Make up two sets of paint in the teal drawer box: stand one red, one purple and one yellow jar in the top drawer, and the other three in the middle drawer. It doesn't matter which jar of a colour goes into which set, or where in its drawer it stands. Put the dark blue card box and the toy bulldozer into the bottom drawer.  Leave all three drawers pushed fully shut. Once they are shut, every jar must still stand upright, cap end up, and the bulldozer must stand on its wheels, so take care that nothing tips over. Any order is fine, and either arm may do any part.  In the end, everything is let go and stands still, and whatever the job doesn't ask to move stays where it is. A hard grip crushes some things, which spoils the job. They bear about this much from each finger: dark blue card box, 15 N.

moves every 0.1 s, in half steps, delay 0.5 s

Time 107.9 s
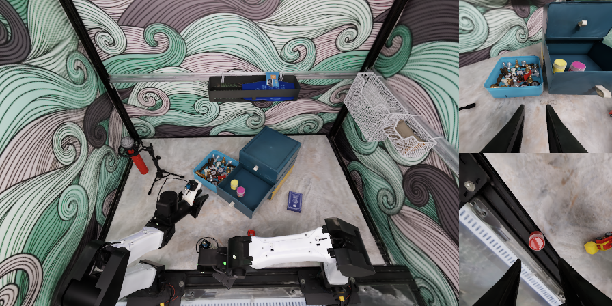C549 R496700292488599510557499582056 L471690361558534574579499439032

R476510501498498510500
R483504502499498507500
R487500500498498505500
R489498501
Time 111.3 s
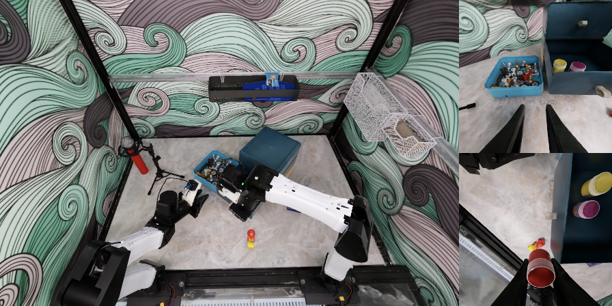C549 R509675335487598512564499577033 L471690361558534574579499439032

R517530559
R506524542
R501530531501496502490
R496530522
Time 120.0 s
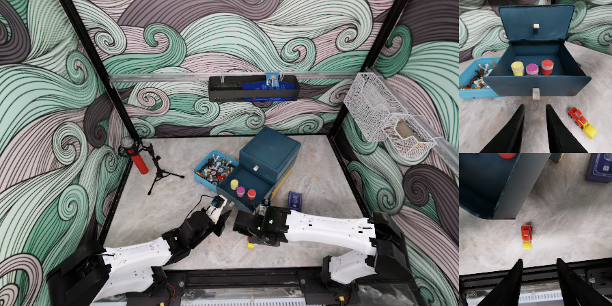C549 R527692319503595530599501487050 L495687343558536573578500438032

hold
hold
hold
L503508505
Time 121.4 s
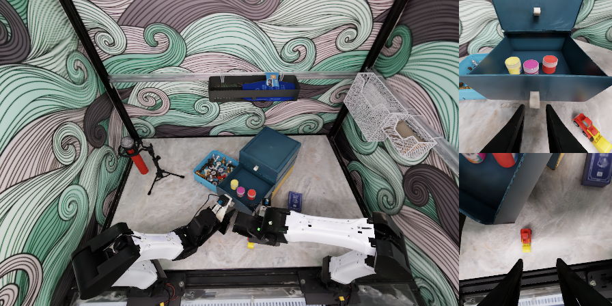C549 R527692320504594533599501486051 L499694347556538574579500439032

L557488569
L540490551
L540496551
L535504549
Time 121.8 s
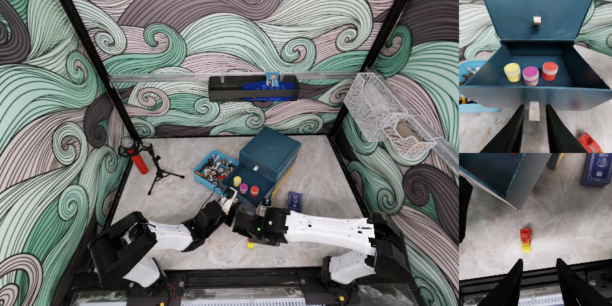C549 R528692320504594533599500486051 L505692355557535574579499439032

L533508546
L529508541
L522510534500502504500
L519512533498502505500
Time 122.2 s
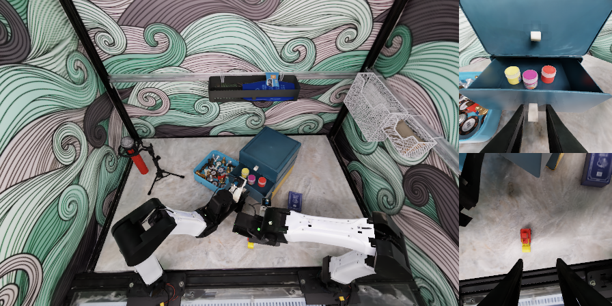C549 R528692320504594533599500486051 L514690365558533575579498439032

L511516521498502505500
L508514519497504508500
L504514516497504508500
L507516517497504506500
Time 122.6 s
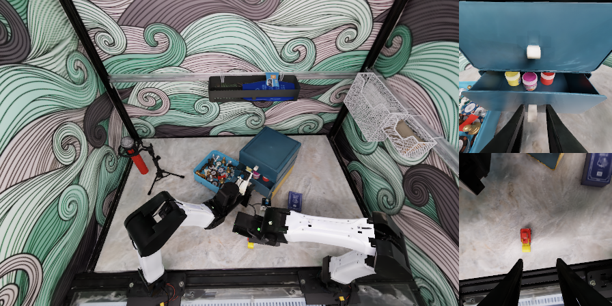C549 R528692320504594533599500486051 L520689372558532575579498439032

L507516517497502506500
L502518512497502506500
L502518512497502506500
L502518512497502506500
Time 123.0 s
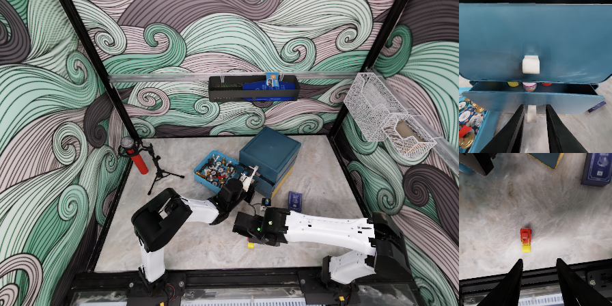C549 R528692320504594533599500486051 L524689376558531575579498439032

L502518512497502506500
L498518510497502506500
L496518505497502506500
L496518505497502506500
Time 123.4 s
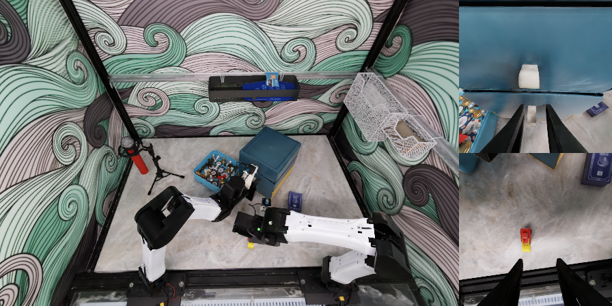C549 R528692320504594533599500486051 L525688378559531575579498439032

L496518505497502506500
L496518505497502506500
L496518505497502506500
L495516503498502505500
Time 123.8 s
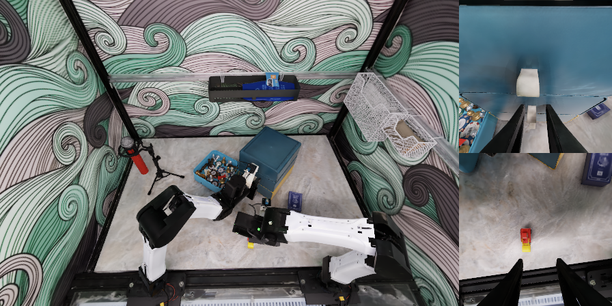C549 R528692320504594533599500486051 L526688379559531575579498439032

L495512503
L496508502
hold
hold
hold
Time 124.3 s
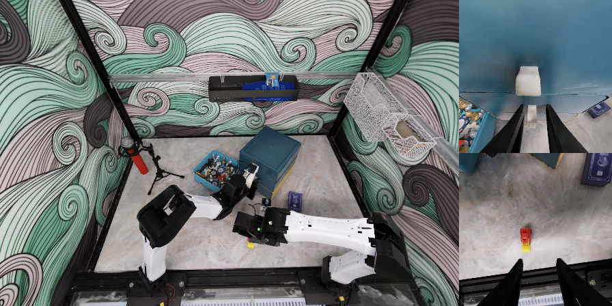C549 R528692320504594533599500486051 L526689379559532574579499438032

hold
hold
L493498488
L484498479
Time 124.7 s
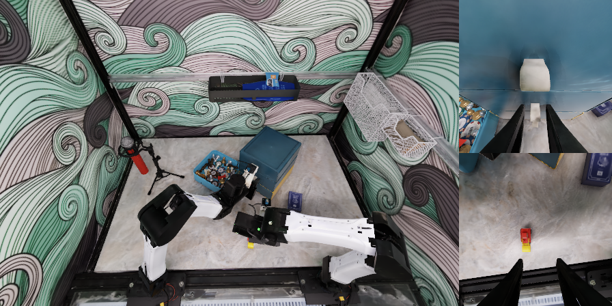C549 R528692320504594533599500486051 L525691380558533574579500438032

R494504501 L461500460
R488506504 L440494446
R487508505 L441476448504500495500
R474510507 L438462460507500492500
R462510509 L430462467509498491500
R450512513 L418474464505498493500
R454502511504500507500 L441478474506500495500
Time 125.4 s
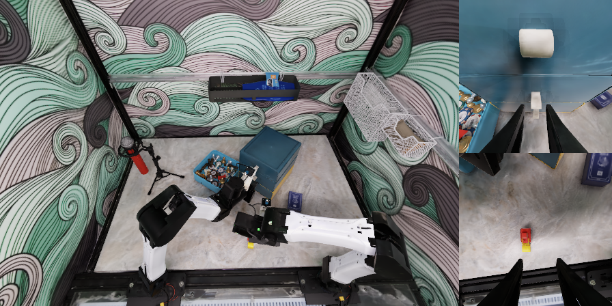C549 R528693320505594533599500486051 L522695376557537573578500438032

R455494510505500509500 L441476479506502495500
R463492508503500510500 L436478482506504495500
R464492510505500509500 L417482476504502495500
R471492509504500507500 L441482479506502495500
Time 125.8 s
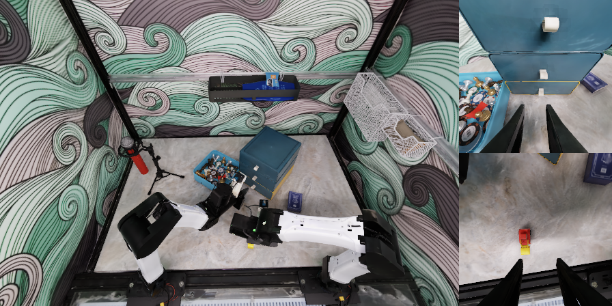C549 R526696321508595532599496486051 L511694370557537573579500438032

R474490507504500507500 L445484477505504497500
R477488508505500509500 L439490474504506498500
R479488507505500509500 L422490471504504498500
R480488506504500507500 L440492473
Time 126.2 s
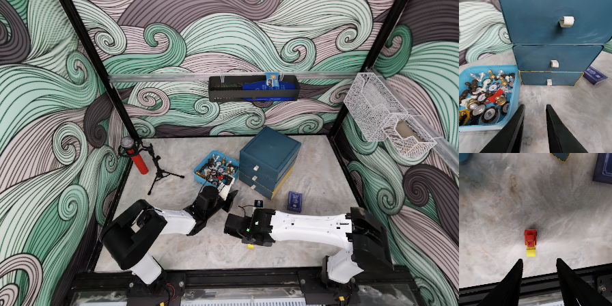C549 R523698321508595532599496486051 L500692367556537574580500439032

R482488505504500507500 L455500470500508500500
R484488504503500505500 L460508471498508501500
R488492504 L456510473496506502500
R495496503 L464508474498506501500
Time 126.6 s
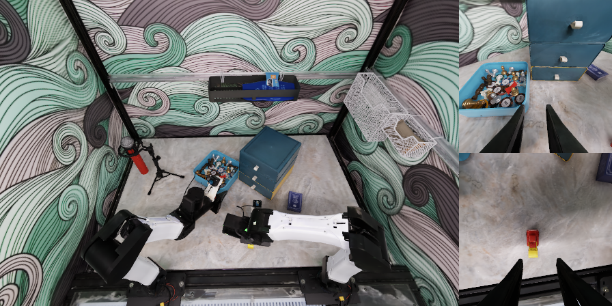C549 R522699322508595532599496487051 L488690365556535575580500440032

L474506476498506501500
L478510475498506501500
L486510478498506501500
L487510480
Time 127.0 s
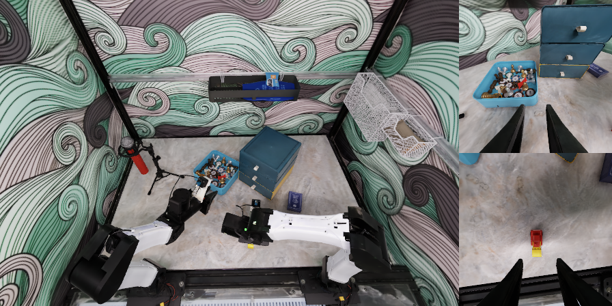C549 R520697322505594533599499487051 L479689364556533576580500441032

L487510480
L484508482
L484506482
L486506482
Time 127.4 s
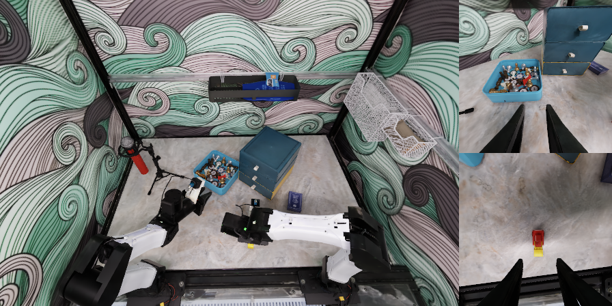C549 R519697322505594533599500487051 L474688362557533576580500440032

L492508481
L498510483
L499510485
L499510485
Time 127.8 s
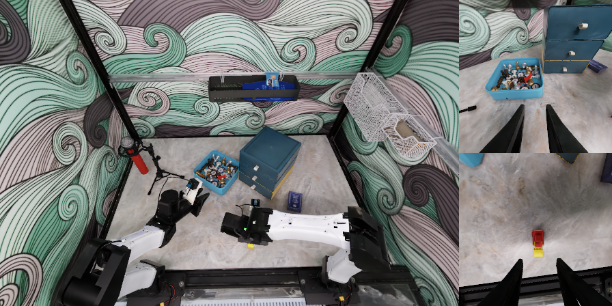C549 R519697322505594533599500487051 L472688362557533575579500439032

L497510486
L499506489
L500502496
hold
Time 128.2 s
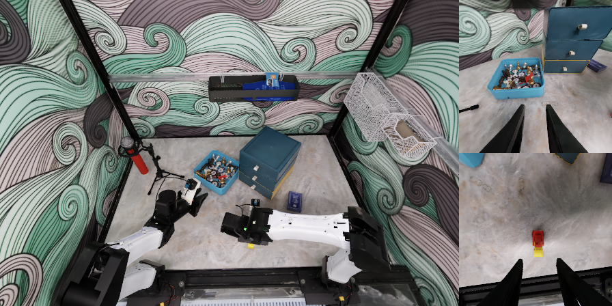C549 R519697322505594533599499487051 L471688361558533575579500439032

hold
hold
R502510504
R501520506
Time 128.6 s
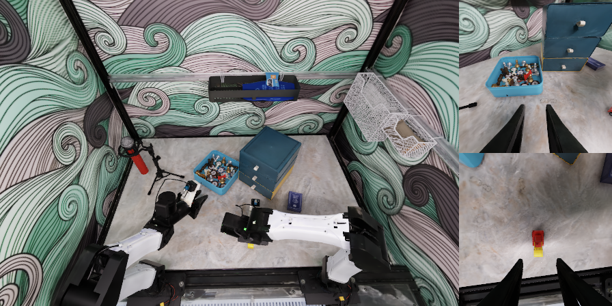C549 R519697322505594533599499487051 L471689360558534574579500438032

R502546512
R505568518
R509578522
R505572527
R499552523
R498538517501496506500
R499522512
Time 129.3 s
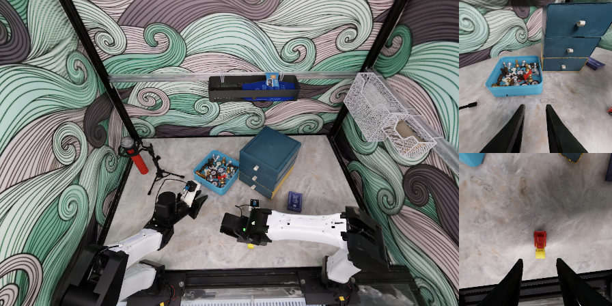C549 R518700323504594533599500486051 L471689359558534574579500438032

R502514508
R503510505
R505508502
R509510500
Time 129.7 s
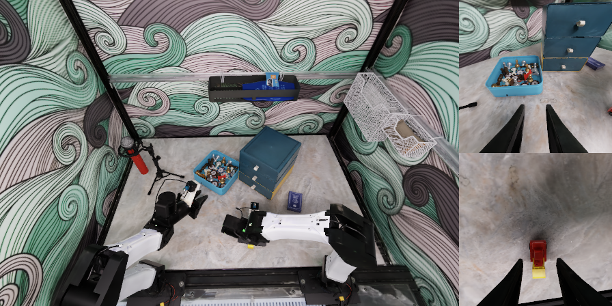C549 R519710326506594533599499486051 L471689359558534574579500438032

R511510499
R511508499
R506504499
R502500499499500498460
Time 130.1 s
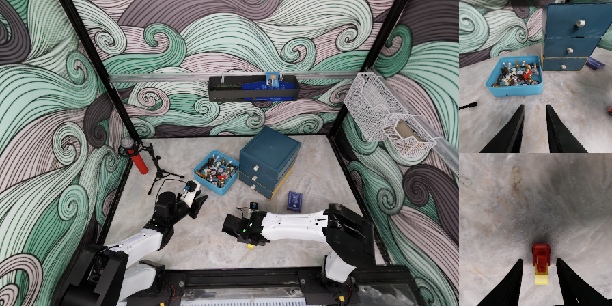C549 R519711327504594534599501486051 L471689359558534574579500438032

R499500498498500501460
R499500498498500501467
R497500499498500501484
R499500498498500501484
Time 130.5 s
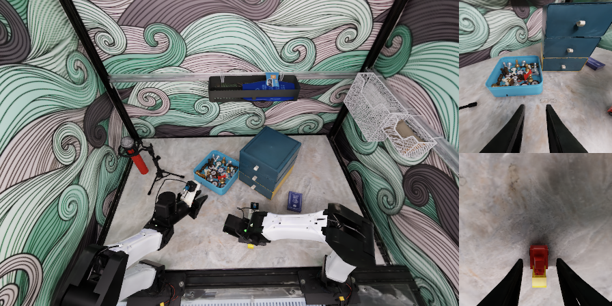C549 R520712327505594534599500487051 L471689359558534574579500438032

R499500498500500500485
R499486498
R499472498
R508448507500510500490
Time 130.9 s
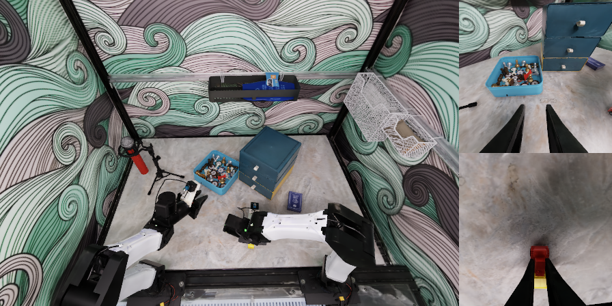C549 R520712327505594533599499487017 L471689359558534574579500438032

R515424515501520502490
R526408527502536504490
R539404531502548504490
R553408531501554502490 L510504502498500501500
R560412527500554500490 L521506500
R546434514502540499490 L519506501
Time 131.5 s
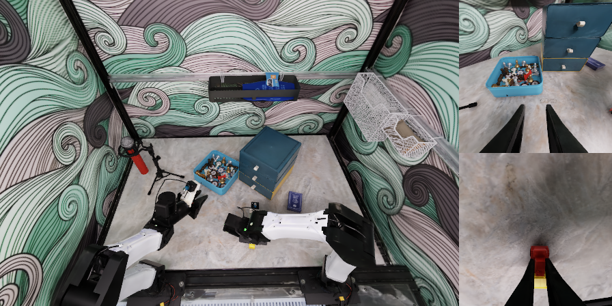C549 R521710327507594532599497486017 L471689360558533574579500438032

R543436513502538499490 L539510506498498501500
R543434513501540497490 L558512512496494502500
R539436518502538499490 L559512514
R539438518502536499490 L562502524502492499500
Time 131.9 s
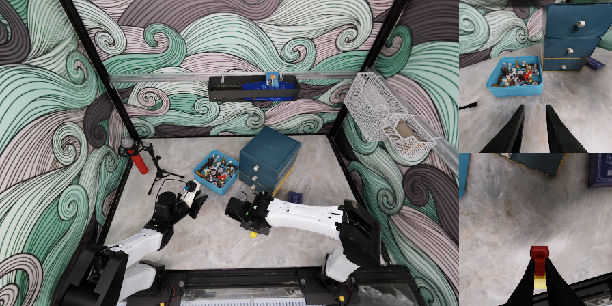C549 R525698333511594531594500465017 L471690359558534574578500438032

R541446513501534497490 L562492533505488497500
R541444513501536497490 L576494532504490498500
R532452510501530497490 L580496532503490496500
R527462504500524496490 L579498538503488496500
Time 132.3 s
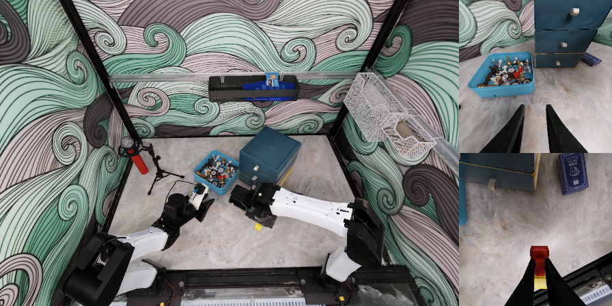C549 R530689336517595528585500448017 L479695357560538570576499435032

R523474501499518494490 L573502536503488496500
R518482500500514496490 L552498529503490496500
R513488500500510496490 L542496528503490496500
R508492498501508497490 L537496528503490496500
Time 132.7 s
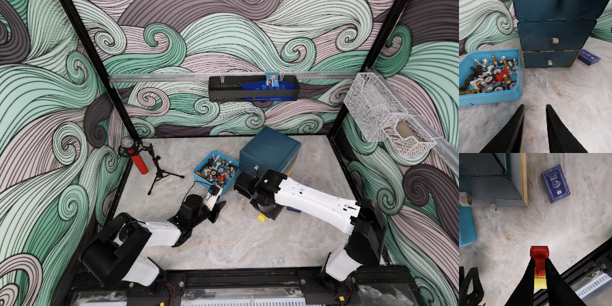C549 R535682340520595525576501435017 L491698358560541569575500434032

R506492499501506497490 L542498528502492499500
R504492500 L541500521
R504492500 L533500519
R503492501 L525502516
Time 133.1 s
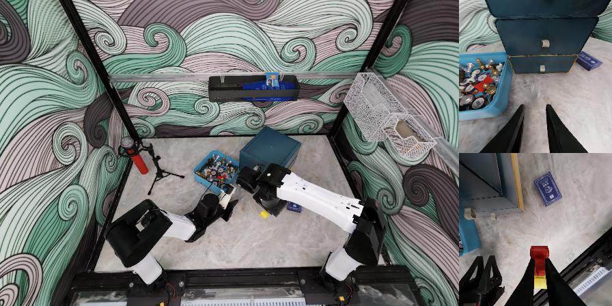C549 R537678341523595523571501429017 L502701361559542569576500436032

R504494503 L515502512
R504498503 L515500512
R501498502 L520500512497496499500
R501500502 L523502513
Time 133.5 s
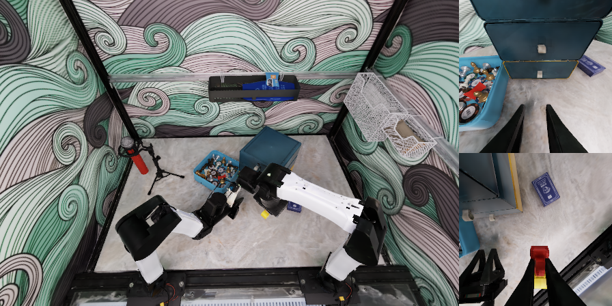C549 R538678340523595523570500428017 L508701363558541571577500437032

L524502512
L516508509
L508510507
L504508507
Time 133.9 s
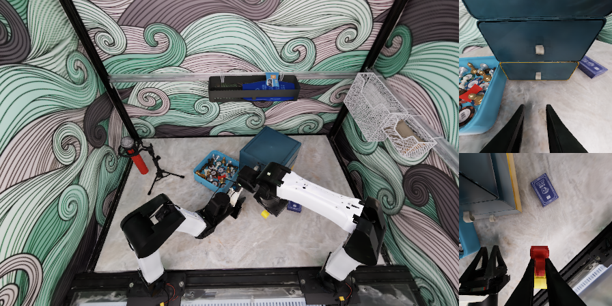C549 R538677340524594522568500427017 L510702364557541571578500437032

L504506507
L504506507
L504506507
L503506505
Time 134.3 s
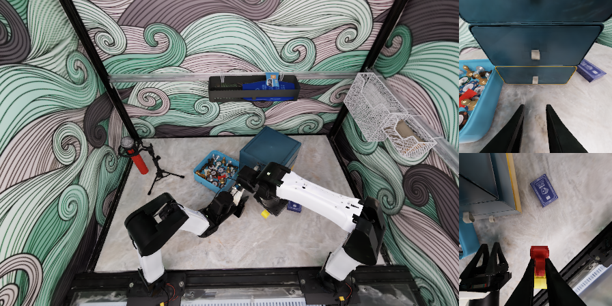C549 R538677340525594522568500427017 L513701365557541571578499437032

L501504502
hold
hold
hold
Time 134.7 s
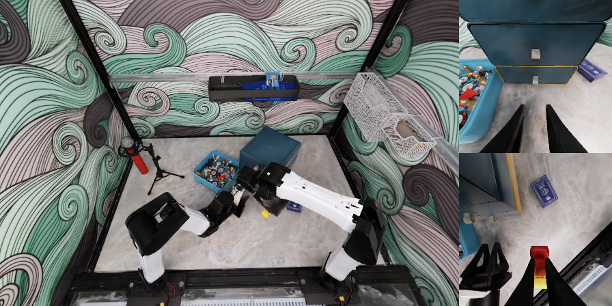C549 R538677340525594523568500427017 L513701365557541571578499438032

hold
hold
L508506507
L515512515
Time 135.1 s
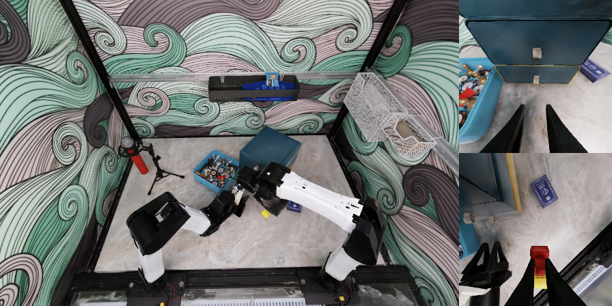C549 R538677340525594523568500427017 L513702366556542571579499439032

L528526532
L539534547
L534524543
L534512543505502497500
L533498546506502495500
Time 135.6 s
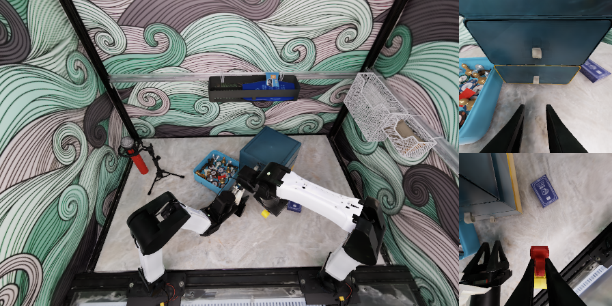C549 R538677341525594523568500427017 L514703366556543571579499439032

L533492546506502495500
L522494538505502497500
L506500520
L500504509
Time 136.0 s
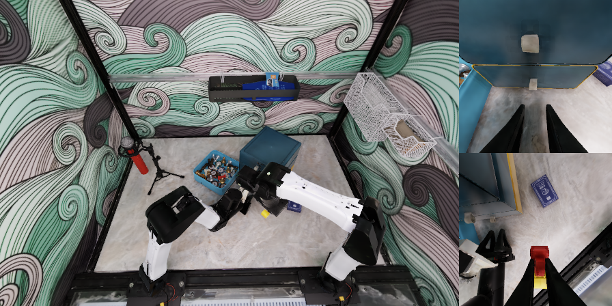C549 R538677341524594523568500427017 L520710371555545571579500439032

L495506503
L495506503
L495506503
L495506503
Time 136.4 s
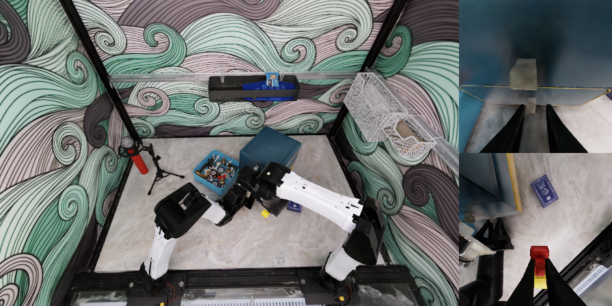C549 R538677341524594523568500427017 L525709378556541572579499439032

L495506503
L496504502
L499504498498502501468
L499502498500500500468
L501502497500500500487
